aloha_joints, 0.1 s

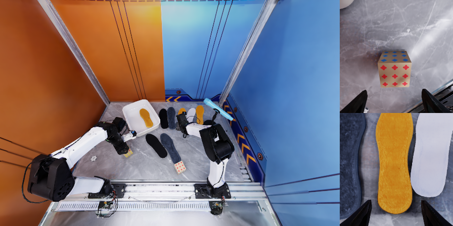R joints 23 113 64 -7 17 22, 441 -169 35, 62 -6 -78, -7 -100 2, 68. L joints -13 83 58 -66 0 37, 227 250 97, -1 0 -100, -76 -65 0, 79. Camera -61 -64 788, 65 0 -76, 0 -100 -1
[-0.227, 1.456, 1.021, -1.146, 0.005, 0.646, 0.87, 0.404, 1.968, 1.117, -0.127, 0.294, 0.378, 0.74]

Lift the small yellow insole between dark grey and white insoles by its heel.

[-0.227, 1.456, 1.021, -1.146, 0.005, 0.646, 0.87, 0.404, 1.989, 1.108, -0.089, 0.294, 0.377, 0.73]
